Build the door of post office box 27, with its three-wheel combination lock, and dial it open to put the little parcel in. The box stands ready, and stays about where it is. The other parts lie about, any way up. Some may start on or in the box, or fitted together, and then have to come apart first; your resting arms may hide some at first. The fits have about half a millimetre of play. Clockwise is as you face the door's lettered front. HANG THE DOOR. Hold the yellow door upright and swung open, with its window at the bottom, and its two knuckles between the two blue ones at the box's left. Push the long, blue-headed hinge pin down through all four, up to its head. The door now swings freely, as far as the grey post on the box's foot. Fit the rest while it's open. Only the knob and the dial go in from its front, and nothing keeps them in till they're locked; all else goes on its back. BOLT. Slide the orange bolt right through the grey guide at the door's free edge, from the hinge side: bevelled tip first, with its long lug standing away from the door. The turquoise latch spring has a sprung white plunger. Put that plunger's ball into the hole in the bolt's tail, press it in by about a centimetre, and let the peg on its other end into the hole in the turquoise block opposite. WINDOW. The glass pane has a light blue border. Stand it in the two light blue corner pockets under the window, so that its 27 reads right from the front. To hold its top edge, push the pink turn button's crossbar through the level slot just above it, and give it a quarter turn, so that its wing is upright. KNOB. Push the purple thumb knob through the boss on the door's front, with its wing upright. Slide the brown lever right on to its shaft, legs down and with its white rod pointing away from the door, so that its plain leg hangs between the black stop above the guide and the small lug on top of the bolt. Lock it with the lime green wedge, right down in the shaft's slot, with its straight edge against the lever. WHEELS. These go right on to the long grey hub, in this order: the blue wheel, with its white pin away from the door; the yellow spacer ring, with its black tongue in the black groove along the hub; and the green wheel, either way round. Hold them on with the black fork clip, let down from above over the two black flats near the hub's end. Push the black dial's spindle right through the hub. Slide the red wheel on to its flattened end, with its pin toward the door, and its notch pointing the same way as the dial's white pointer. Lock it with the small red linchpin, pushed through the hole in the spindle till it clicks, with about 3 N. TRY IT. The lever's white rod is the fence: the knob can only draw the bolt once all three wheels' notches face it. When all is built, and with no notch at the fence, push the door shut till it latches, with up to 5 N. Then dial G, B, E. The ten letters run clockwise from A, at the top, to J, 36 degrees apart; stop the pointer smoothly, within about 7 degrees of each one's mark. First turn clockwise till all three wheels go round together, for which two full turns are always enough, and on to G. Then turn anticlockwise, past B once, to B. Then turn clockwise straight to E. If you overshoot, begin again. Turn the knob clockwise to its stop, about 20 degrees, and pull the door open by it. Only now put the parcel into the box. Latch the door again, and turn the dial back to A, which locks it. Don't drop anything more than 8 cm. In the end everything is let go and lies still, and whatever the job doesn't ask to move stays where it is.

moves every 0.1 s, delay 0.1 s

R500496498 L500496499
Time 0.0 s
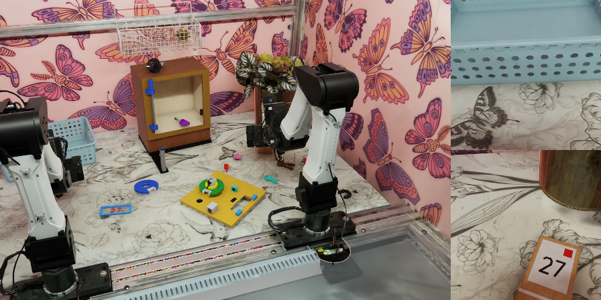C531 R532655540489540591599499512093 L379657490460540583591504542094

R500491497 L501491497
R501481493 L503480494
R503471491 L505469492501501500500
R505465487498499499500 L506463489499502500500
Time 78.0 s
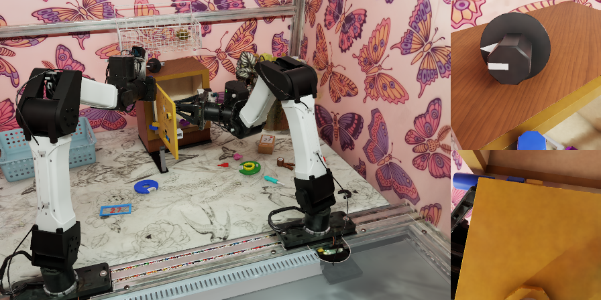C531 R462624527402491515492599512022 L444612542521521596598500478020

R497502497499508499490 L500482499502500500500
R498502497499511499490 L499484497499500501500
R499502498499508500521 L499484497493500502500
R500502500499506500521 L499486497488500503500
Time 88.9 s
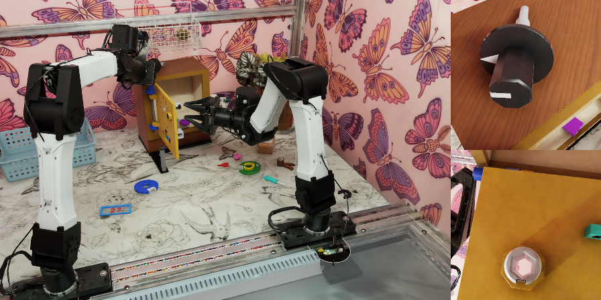C531 R470626523403492524494599511038 L443608541519549585598501478003

R513504496497504493490 L499496494
R520500495498505490500 L498491491
R528498493498507487500 L497483486
R533502492497508484500 L496476480
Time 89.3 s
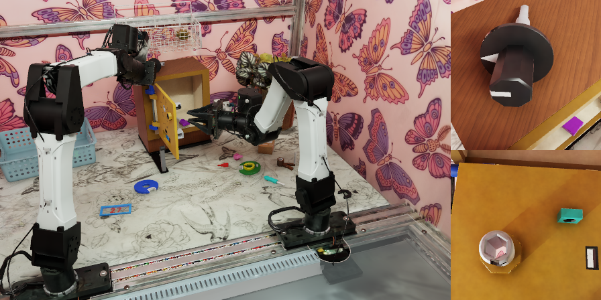C531 R474629521404500527502600505024 L443608541519549585598501478003

R535513489494509481500 L495471478
R535520488492509479500 L495471477
R536524487491509478500 L496479481
R537526487490509478500 L497487485
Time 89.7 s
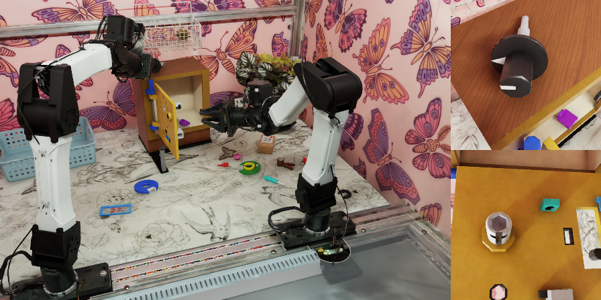C531 R484629518407516534517599501024 L442601536519548585598501478003

R540527485490509477500 L498496490
R541528484489509477500 L499499493
R543528481488509476500 L499499494
R544527480488509475500 L499497495
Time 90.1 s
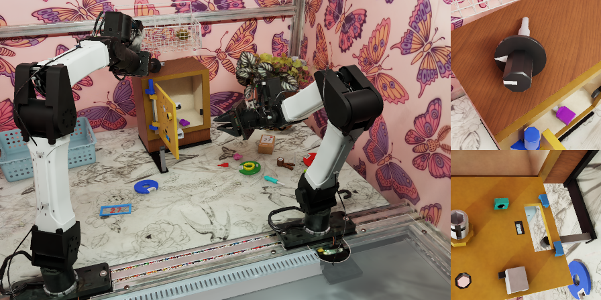C531 R495634514416536540535593490024 L442599534519549585598501478003

R546525480488509474500 L500497495
R546521480489509474500 L500496495
R534511487493506481500 L500496496
R534510485494506481500 L500495497
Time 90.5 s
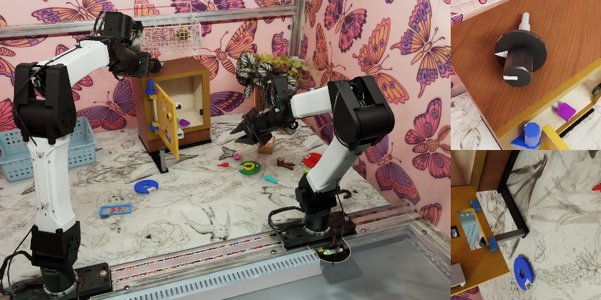C531 R509642508432561541555579473024 L441599533518550584598501478003

R538510485493507480500 L500496499
R530504489496505484500
R534504488496506483500
R537506486494506481500 L501502500
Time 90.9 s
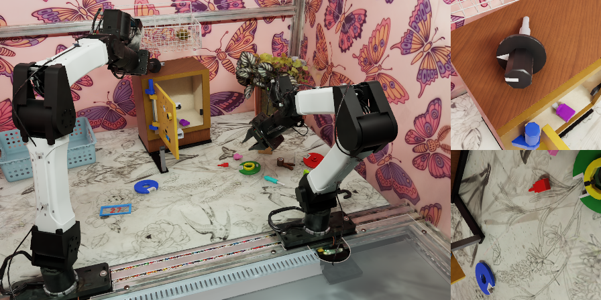C531 R517647504445574539564568464024 L441598533518550585598501478003

R531503489496505485500 L501502500
R534503487495506483500 L501502500
R537505485495506481500 L501502500
R531501488496505485500 L501502501
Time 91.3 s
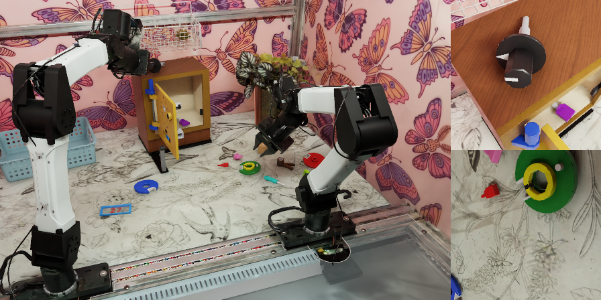C531 R525650501457583536571556456024 L441598533518550585598501478003

R535502487496506483500 L500502501
R538504485495507481500 L500502501
R531501489496505484500 L500502501
R535502487495506482500
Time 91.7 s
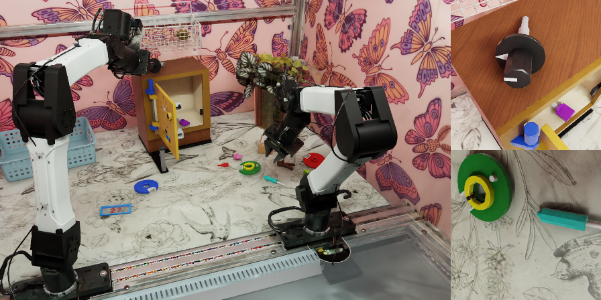C531 R534654497473591533575541448024 L441598532518550585598501478003

R539503486494507480500
R533501489496506484500
R533502488495506484500
R532502488495505484500
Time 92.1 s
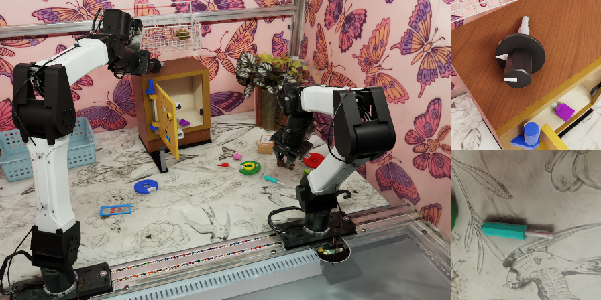C531 R543656493490595528577526441024 L441598532518550585598501478003

R532503487495505484500
R526502488496503487500
R523502488495503488500
R521503488495503489500
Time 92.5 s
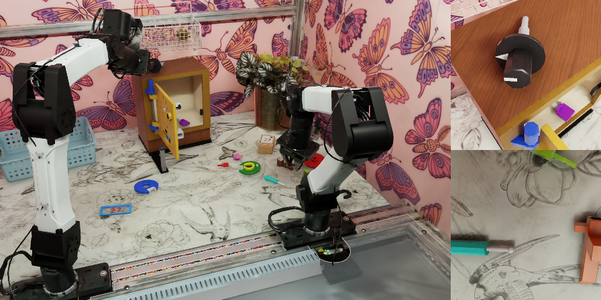C531 R549657492500597526576517437024 L441598532518550585598501478003

R521503487495503489500
R519503487495503490500
R518503488495502491500
R515502489496502492500
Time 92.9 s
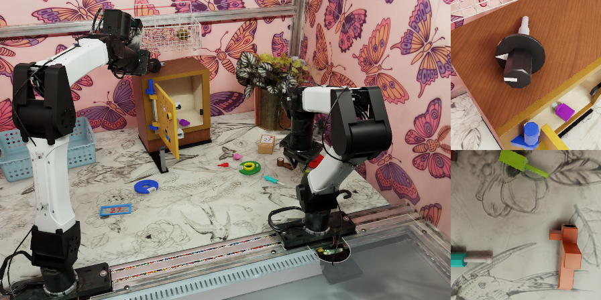C531 R553658491507597523575510435024 L441598532518550585598501478003

R515502489496502492500
R515502489496501492500
R514502489496502493500
R512501490496501494500
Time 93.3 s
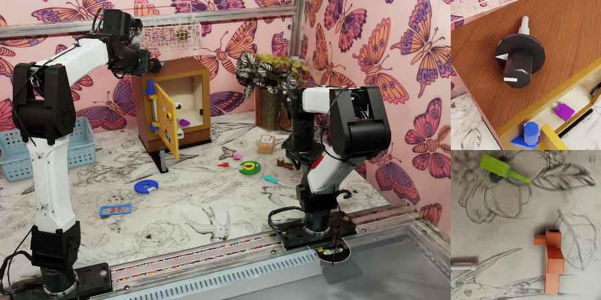C531 R555659490511597522575506434024 L441598532518550585598501478003

R510501491497501495500
R508500492497500495500
R508500492497500496500
R507499492497500496500
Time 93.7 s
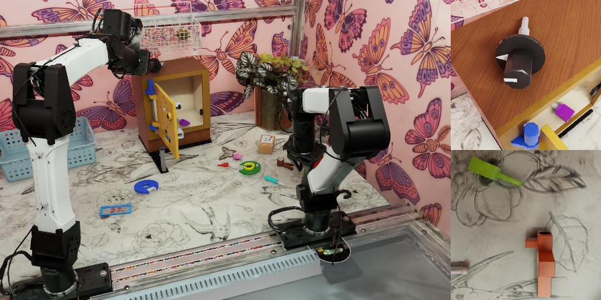C531 R556659489513597521574504433024 L441598533518550585598501478003

R507499492498500496500
R506499493498500497500 L500502500
R504499495
R502499497
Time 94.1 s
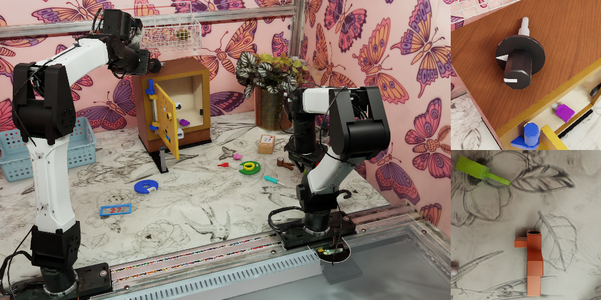C531 R558659488516597519575501433024 L441598533518550585598501478003

hold
hold
hold
hold
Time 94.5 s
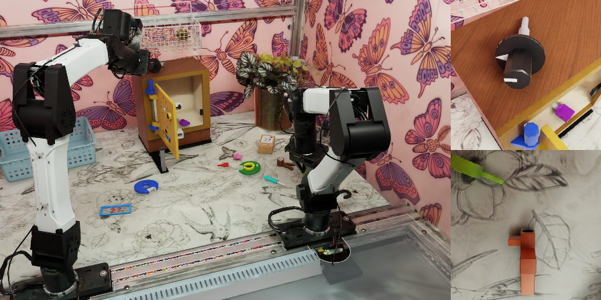C531 R558659487517597518575500433024 L441598533518550585598501478003

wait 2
R500504502
R500507502
R501514504
R502519507
R501515509
R500514510502499501500
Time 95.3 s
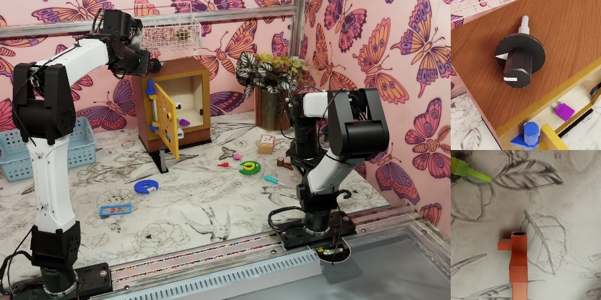C531 R559663486517597516574498433024 L441598533518550585598501478003

R499512512503498502500
R500514510503499502500
R499512509503499502500
R498510509502499502500
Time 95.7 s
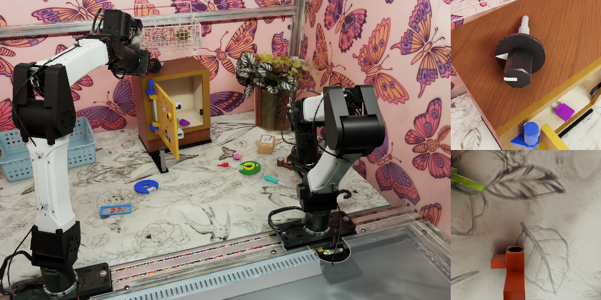C531 R561668487518597516574497433024 L441598533518550585598501478003

R497510509502499502500
R498512506
R497509505
R497507506502499502500
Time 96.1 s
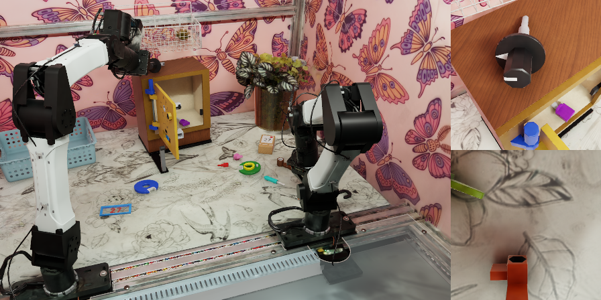C531 R561671488518597516574497433024 L441598533518550585598501478003

R497505507502499502500
R497505505
R497503505
R497502504
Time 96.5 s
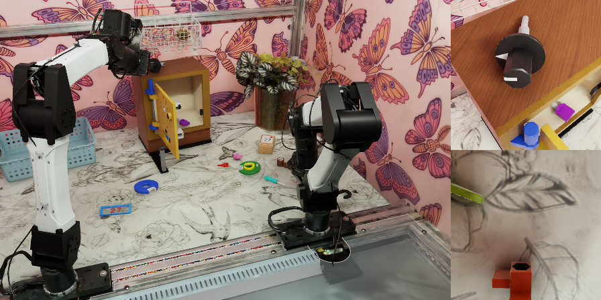C531 R561672488518597517575498434024 L441598533518550585598501478003

R497502504
R497502503
R497502503
R497501502500500502475
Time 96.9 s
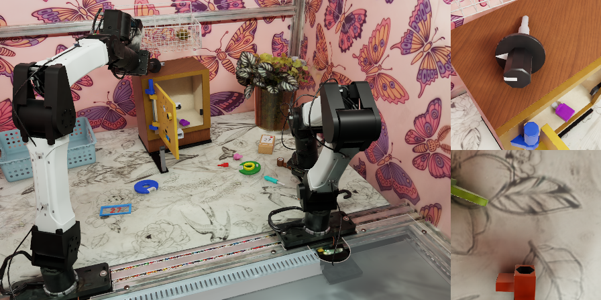C531 R561672489517597518575499434024 L441598533518550585598501478003

R498500501500500501475
R499500500500500501489
R499500500500500501489
R499500500500500501489
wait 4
R499495500 L501502496500500502500
R499491501 L502504491500501505500
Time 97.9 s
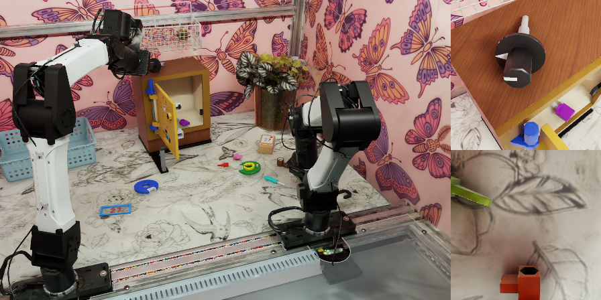C531 R560673489516597518575500434011 L441598533518550585598501478003

R496484505501500502490 L503509480500501510500
R493478509503500503490 L505507470501501514500
R488475518506501506490 L506501461503502518500
R484477522507501508490 L505494459506502520500
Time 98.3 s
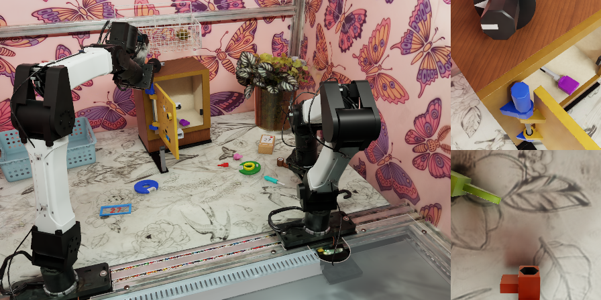C531 R559670490514597518575502434011 L443609527515558580597508477003

R486482519506501507490 L501488468508501518500
R481487523507501509490 L501494470507501519500
R476490529508502511490 L501500470506500522500
R479491527508502510490 L501499475505500518500
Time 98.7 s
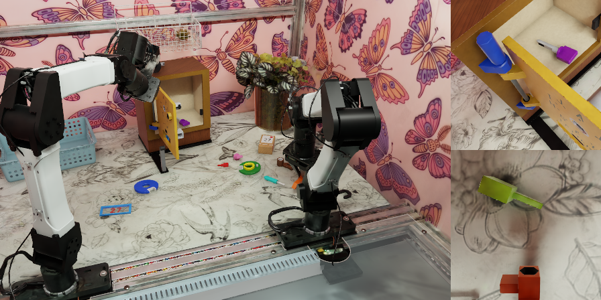C531 R555667495507597522574510434011 L446612516507558581593525473003

R475487535511502512490 L503500474505500520500
R472485539513502514490 L502500474505500521500
R465484544514501517490 L506505471505500524500
R462482547514501518490 L509506471504501525500
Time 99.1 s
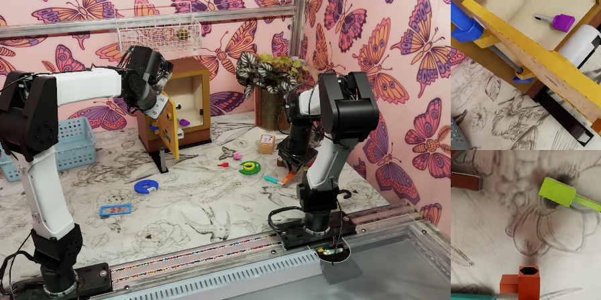C531 R549667502497596527572521434011 L450619508498559581585543470003

R470483539512500515490 L502499482505499519500
R468480539512500515490 L500497485505498518500
R466480540513500517490 L501499487505498519500
R468480537512500515490 L503500488504499517500
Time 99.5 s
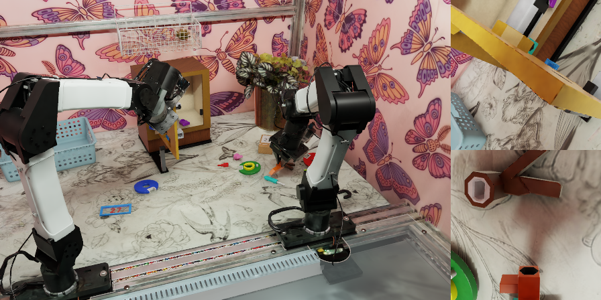C531 R541665510484593534568535436011 L454623501489557582574560468003

R464479538512499517490 L508507488502500518500
R461476540512498518490 L507511490502499520500
R462476538512498518490 L507512491501498519500
R459473538512497519490 L507511491501499518500
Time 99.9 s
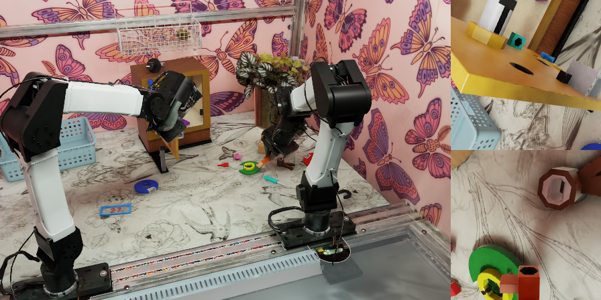C531 R533664518471588539563548438011 L459627497482553583562571468003

R456471538512496521490 L505508493502498517500
R457471537512496520490 L503504494502498516500
R455469536512495521490 L502502495502499513500
R453467534512494522490 L500499496501499511500
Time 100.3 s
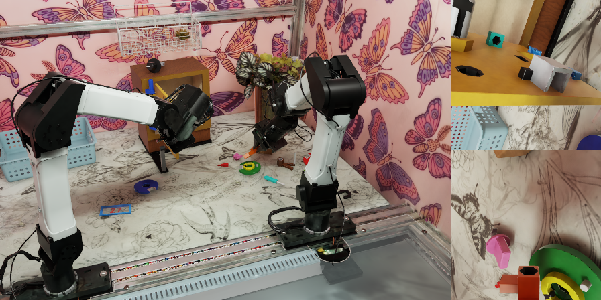C531 R522661526455579543555562443011 L463632495475550583550580467003

R455467531511494521490 L499496497502498509500
R453466530511493522490 L498495498501498507500
R451464528511491523490 L498494499501499506500
R456466525510492521490 L497491499501499504500
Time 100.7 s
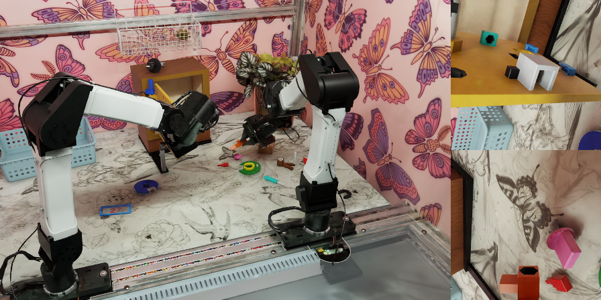C531 R512658531442569543547571448011 L463634494473548583547582467003

R453463522510490522490 L497490500502499503500
R451461520510488524490 L497490499502499503500
R457464518510489520490 L497490499502499503500
R455463514510487522490 L498491499
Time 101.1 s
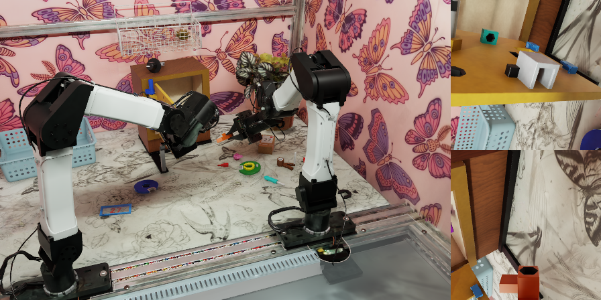C531 R500654536426555539537581454011 L463633494471547583545583468003

R452461511510486523490 L499492500
R460465509509488519490 L500493500
R459464505509486520490 L499496500
R458463502509484521490 L499498499
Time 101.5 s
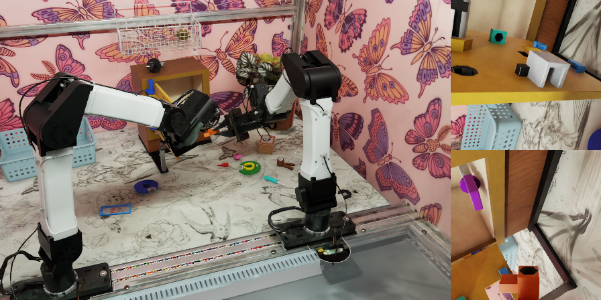C531 R490651537415542532528587459011 L463632495470546584544584469003

R454464498509480522490
R454465493508478522490
R460466489508478521490
R464467487508479520490
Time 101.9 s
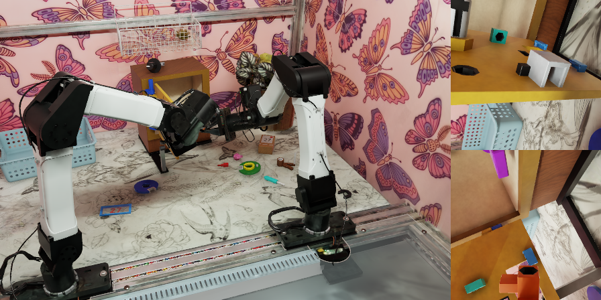C531 R478648536405527518519591464011 L463632495470546584543585469003

R469470486508480518490
R472473484508481516490
R477476485508483514490
R480478485508484512490
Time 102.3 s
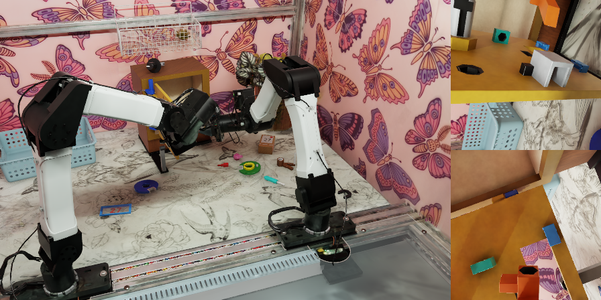C531 R472646532401516504513593467011 L462631494470546584544584469003

R485480489508487510490
R488482491507489508490
R491483495507493506490
R492485497506495505490
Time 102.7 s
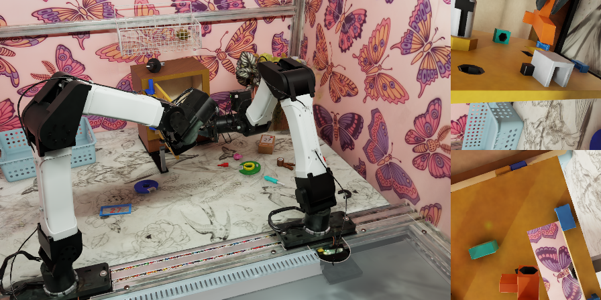C531 R469644529401509494511595470011 L462631494470546584544584469003

R489486497506496504490
R487487496505497504490
R484488495505497504490
R484489496505498504490
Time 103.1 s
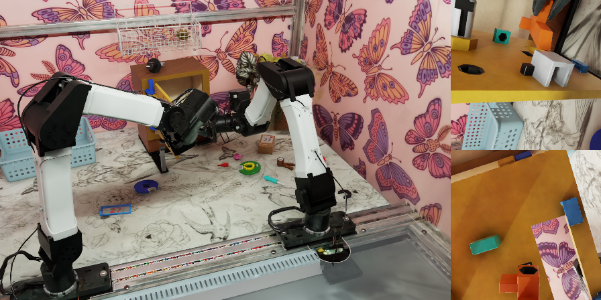C531 R467643527401508492510595471011 L462631494470546584544584469003

R485489498505499504490
R487489500505500503490
R487488501505501503490
R486489500505501503490
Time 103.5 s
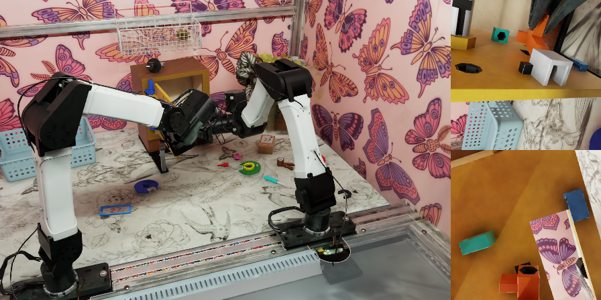C531 R464643525401508491510595471012 L462631494470546584544584469003

R487488500505500503490
R490488502505500504490
R492488503505500504490
R494488505505501504490
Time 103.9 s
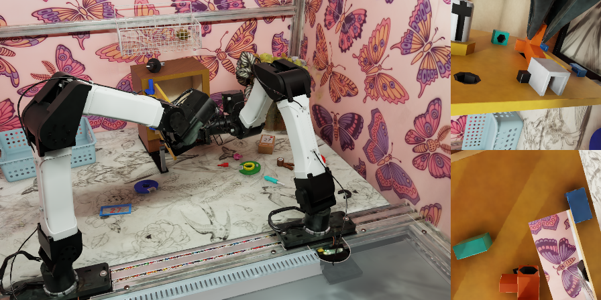C531 R463643524401508490510595471012 L462631494470546584544584469003

R494489504505501503490
R494489504505500503490
R494490503505500503490
R496493502504500502490
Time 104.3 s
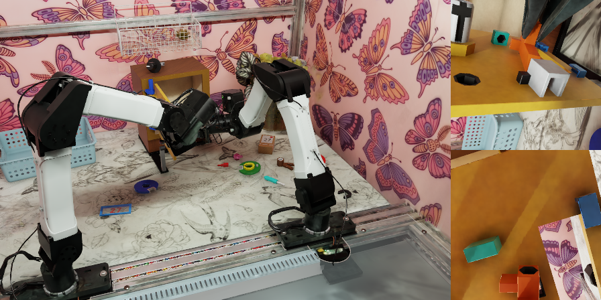C531 R462641525401506491508596474012 L462631494470546584544584469003

R498497500
hold
hold
hold
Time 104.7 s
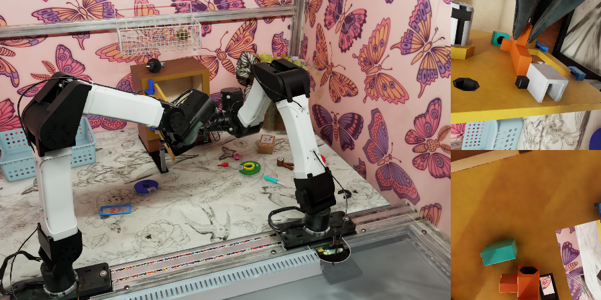C531 R461640525401506491508597475012 L462631494470546584544584469003

R500500498
R500500496501499500490
R500499493501498500490
R500499490
R501499491
R502499489501497500490
R504499488501497500490
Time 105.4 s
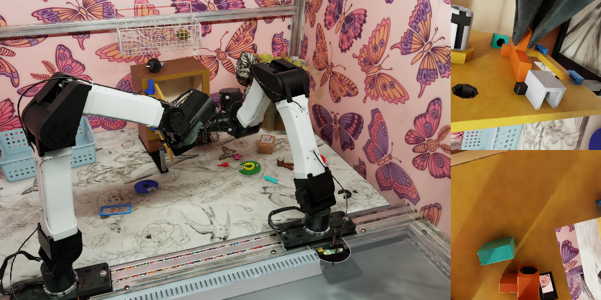C531 R460641524401506490508597475012 L462631494470546584544584469003

R504499488
R505498487501497500490
R504496487501497501490
R504494488501497501490
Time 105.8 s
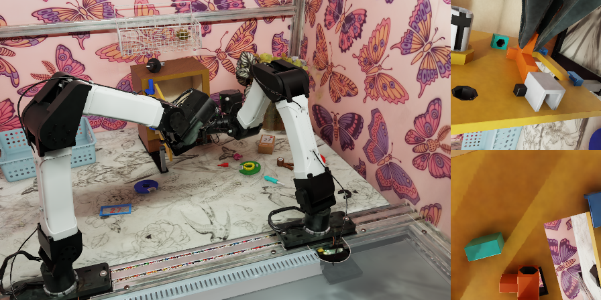C531 R461642523401506490509596475012 L462631494470546584544584469003

R504493490502497501490
R504494493
R505496494501499501490
R505498495
R505501495500500500490
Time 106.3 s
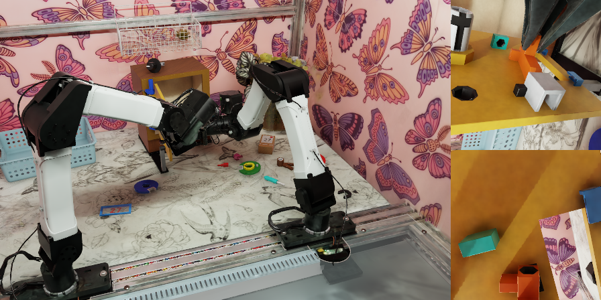C531 R461642523401506490509597475012 L462631494471546584544584469003

R505501496
R505501496
R504500496
R504500496
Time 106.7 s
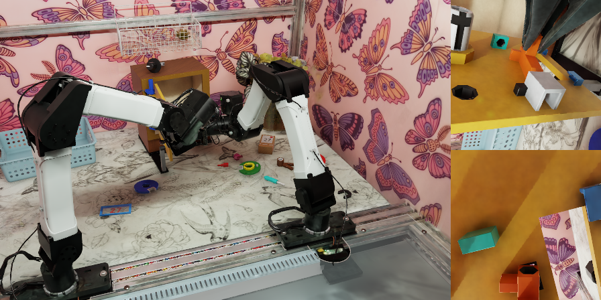C531 R461642522401506490508597476012 L462631494471546584544584469003

R504499496501499500490
R504499496503499501490
R503496495507499502490
R501494494510498504490
R501492494513498505490
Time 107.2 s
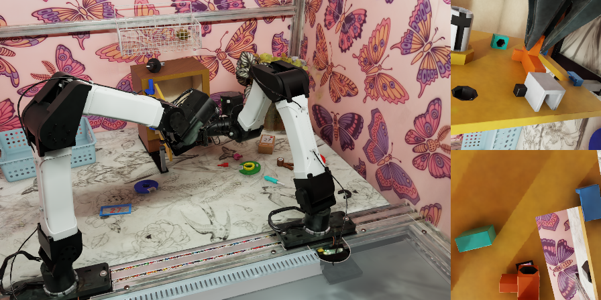C531 R461643522401506491508597478012 L462631494471546584544584469003

R501491495514498505490
R501491494514497505490
R501492494514497505490
R501493494512497505490
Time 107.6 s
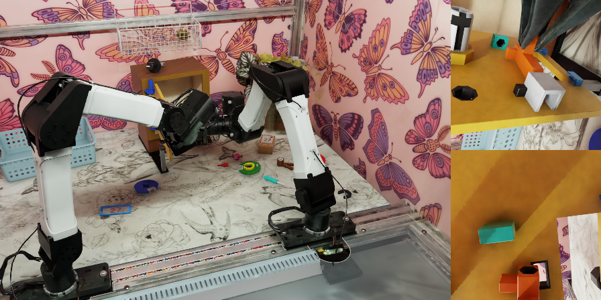C531 R461641522400503492504599489012 L462631494471546584544584469003

R501495494511497504490
R501498494507497503490
R501501495504497501490
R501502493502497501490
